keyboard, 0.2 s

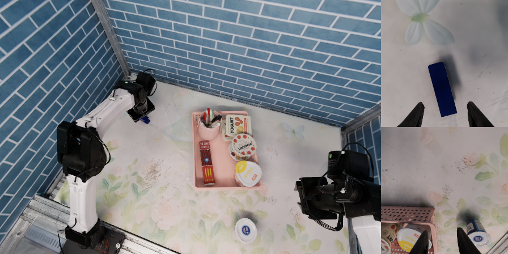R 334 575 66, 3 99 13, 2 13 -99, 36. L -227 691 440, -20 94 26, 75 -2 66, 56. Camera 752, 0 88 47, 100 0 0

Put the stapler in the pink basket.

L> a4 f20 s2 k1 z2
